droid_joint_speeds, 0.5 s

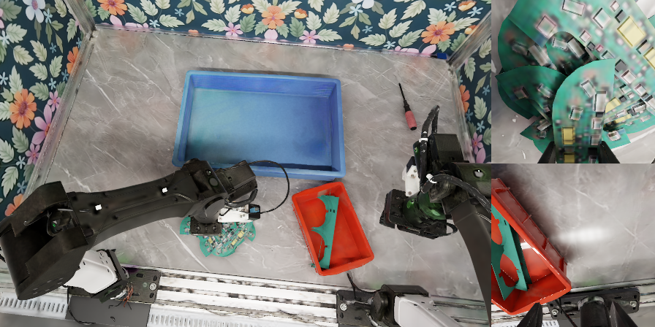R joints 4 67 61 -83 -1 14, 170 -291 153, -1 0 -100, -17 -99 0, 49. L joints -52 92 56 -57 -2 30, 158 111 49, -1 7 -100, -99 -12 0, 32. Camera -10 16 824, 38 2 -92, 10 -99 2

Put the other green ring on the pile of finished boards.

[0.00, 0.00, 0.00, 0.00, 0.00, 0.00, 0.47, 0.00, 0.02, -0.06, 0.08, 0.00, 0.01, 0.52]
